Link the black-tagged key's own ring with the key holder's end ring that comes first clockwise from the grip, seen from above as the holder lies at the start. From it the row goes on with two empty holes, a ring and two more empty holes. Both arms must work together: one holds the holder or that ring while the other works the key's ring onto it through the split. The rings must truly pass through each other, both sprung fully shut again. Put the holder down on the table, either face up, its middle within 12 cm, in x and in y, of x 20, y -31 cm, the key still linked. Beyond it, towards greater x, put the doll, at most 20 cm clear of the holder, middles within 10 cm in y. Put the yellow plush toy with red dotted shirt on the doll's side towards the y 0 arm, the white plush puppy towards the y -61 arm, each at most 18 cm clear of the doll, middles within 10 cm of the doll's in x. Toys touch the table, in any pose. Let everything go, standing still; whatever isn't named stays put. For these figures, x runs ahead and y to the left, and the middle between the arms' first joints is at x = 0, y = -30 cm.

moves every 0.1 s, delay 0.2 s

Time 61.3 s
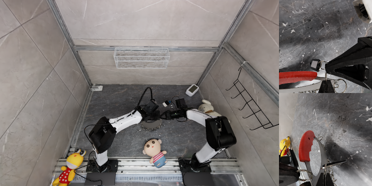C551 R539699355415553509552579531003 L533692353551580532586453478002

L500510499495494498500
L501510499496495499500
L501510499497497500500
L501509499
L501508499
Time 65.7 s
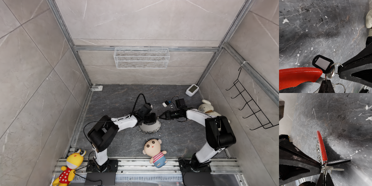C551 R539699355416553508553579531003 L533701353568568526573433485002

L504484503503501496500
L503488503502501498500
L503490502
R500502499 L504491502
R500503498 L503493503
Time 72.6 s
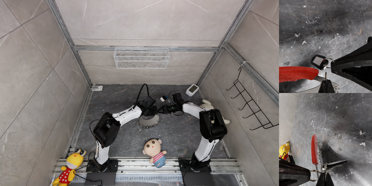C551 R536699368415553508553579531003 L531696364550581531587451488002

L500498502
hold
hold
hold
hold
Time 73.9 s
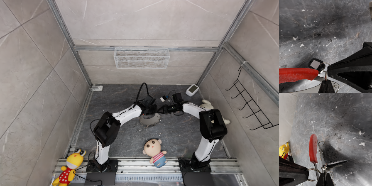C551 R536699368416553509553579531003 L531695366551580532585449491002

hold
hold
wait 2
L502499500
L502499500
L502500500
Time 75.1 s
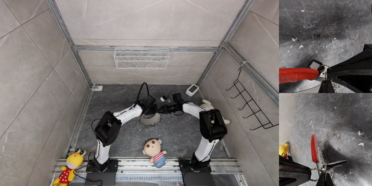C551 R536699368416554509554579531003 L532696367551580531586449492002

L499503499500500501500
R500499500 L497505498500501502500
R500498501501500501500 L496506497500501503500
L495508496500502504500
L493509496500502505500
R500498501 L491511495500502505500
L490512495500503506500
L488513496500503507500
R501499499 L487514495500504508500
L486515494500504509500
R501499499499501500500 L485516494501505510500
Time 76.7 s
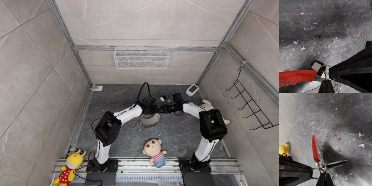C551 R536699369416553509553579531003 L531696367550581532587453483002

L485516494498500507500
L485516494498500507500
L485515494498500507500
R500498500 L485513495497499507500
R500496501 L487510496497499506500
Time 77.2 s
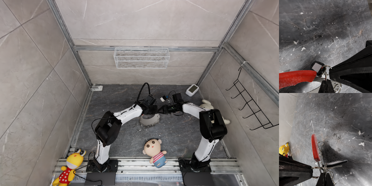C551 R536700368416553509553579530003 L531697366549581532587455482002

R500495502 L489507497498498504500
R500496502 L490506498498498504500
R500495502 L491506498498498504500
R501495503 L491506499498498503500
R500495503 L492505499498498503500
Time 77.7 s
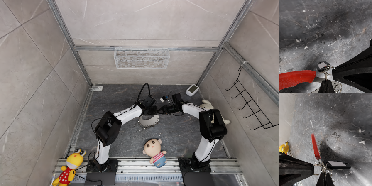C551 R535700367416554508554579530003 L530698366548582531588456481002

R501495503 L492505499498498503500
R500495503 L492505499498498503500
R501496501501499500500 L492505498502504506500
R502497499500499500500 L492505496506511508500
R502497498499498499500 L492504495509516510500
R503498497499497498500 L492504495511519511500
R504499496499497498500 L493504495512520512500
R505502495498497498500 L493505496513521512500
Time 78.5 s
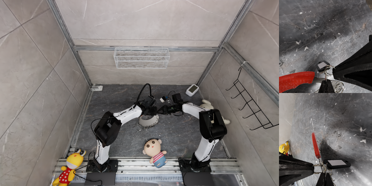C551 R535699366416554506554579530003 L530697365549581532586463463002

R505504495498497497500 L494506496513521512500
R506504495497498497500 L494506497513521512500
R507505491496497496500 L495504496515523513500
R508507486493496496500 L497503495517524514500
R509508481492495495500 L498501494519526514500
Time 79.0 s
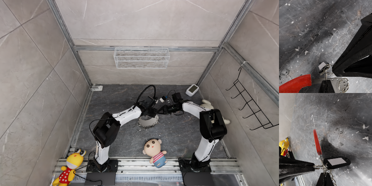C551 R536698365417556502554578531003 L530697364549581532574480436002

R510509479491495495500 L500498495521526514500
R511509477489493494500 L501496496521526513500
R512509476487491493500 L503493497522525512500
R512508475486489493500 L505491498522524511500
R512512472484488493500 L506492498522524511500
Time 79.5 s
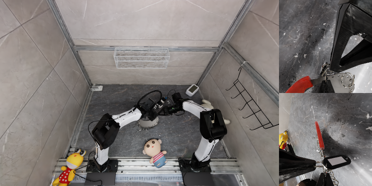C551 R537697361420559495555577533003 L531697360549581533553502415002

R512514469482487492500 L509492496521524510500
R512514467481487492500 L510490495521524509500
R512513468480486491500 L512487497522524508500
R511513469479485491500 L514484498522525507500
R510513471479485490500 L515483498522526507500
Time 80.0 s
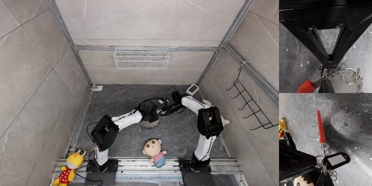C551 R539696357425563479554576537003 L532696357549580535521529407002

R510514470479484490500 L517482497522527506500
R510513469479484489500 L520480494522528506500
R509513470479483490500 L522478492522529504500
R508512471481487491500 L521478493517522501500
R508512472483491492500 L520478494512516497500
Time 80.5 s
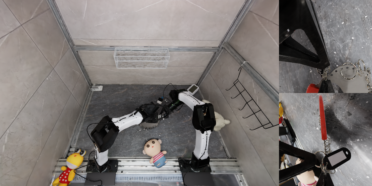C551 R540696356433565464553575539002 L533696356547580537491547412002

R508512474484494493500 L520478495508511494500
R507512476485495494500 L519477497506507492500
R506512477485496494500 L519478498505506491500
R506512478485496494500 L519478498504505491500
R506511479486496494500 L518478500504504491500
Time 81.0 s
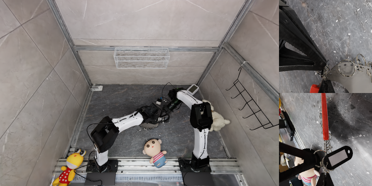C551 R541696354436565459552576540002 L534696354547580537479551417002

R506509483489497495500 L517476503504503490500
R505507488493498495500 L516475507505501490500
R504505492495499496500 L515475510506500490500
R502503495498499498500 L512478510506500492500
R501503496 L511479511506499492500
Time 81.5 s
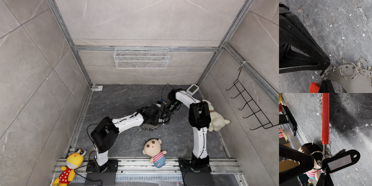C551 R542698350438562451553578532002 L535696351550580533476549416002

R501503497 L510479511506499493500
R501503498 L510481511506499493500
R501503498 L509481511506498493500
R501503498 L509481511506498494500
R501503498 L509482511506498494500
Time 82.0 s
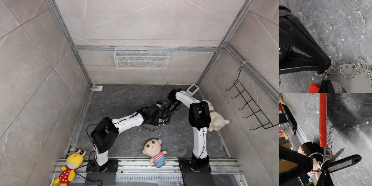C551 R542698350439562451554578531002 L536696351551580533476550417002

R501503498 L509482511506498494500
R501503498 L508482511506499494500
R500503498 L508483511505498494500
R500503498 L508483510505498494500
R500503498 L507483510505499495500
R500503498 L507484510505499495500
R499502499 L505489506502498496500
R498501500501500501500 L502494502499496497500
R497500502 L499499498496495498500
R496499503502501502500 L496504494493495499500
R496499503502501502515 L496504494494496499500
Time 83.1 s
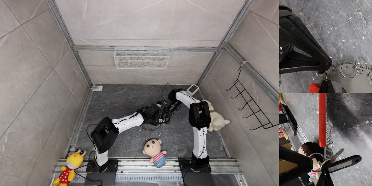C551 R542698350438562451554578531002 L536696351551579533478549416002

R496500503502501502515 L496503495495498500500
R495499503502501503510 L495507492494499501500
R494498505502501503500 L494517488492501504500
R494498505503501503500 L494519488492501505500
R494498507504501504500 L492525482490503507500
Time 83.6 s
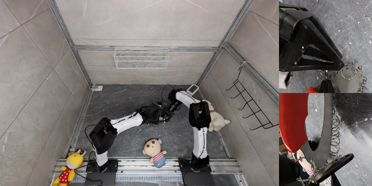C551 R543698349440562449555578530017 L537690355554574540487554417002

R496496510504502504500 L490533476487504510500
R499494511504502504500 L489535476487504511500
R500492512506505505500 L488535476480494505500
R501491513508508506500 L487535477473483500500
R500491512509510507500 L487533478468474496500
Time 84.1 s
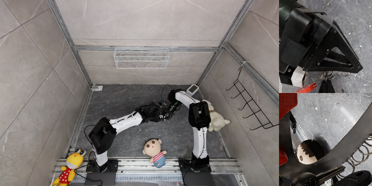C551 R543698349441562449555578530017 L538688356556572541491555417002

R499489513512513508500 L487532479466469493500
R498486515514514508500 L488531480465466492500
R497485516515514509500 L488531479464465492500
R496484516515514509500 L488529481465464492500
R495485517515514509500 L487529481465464492500
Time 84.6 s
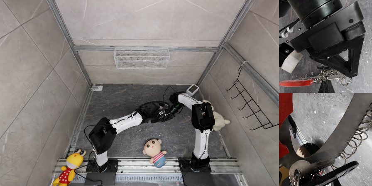C551 R543700347434562458555578528017 L538689354556573538530525408002

R495485516514514509500 L487529482465464492500
R495484517514513510500 L486529484465463492500
R496483517512510509500 L485528485473473497500
R497483517510507507500 L485528486481483503500
R497483516509505506500 L484528486487492507500
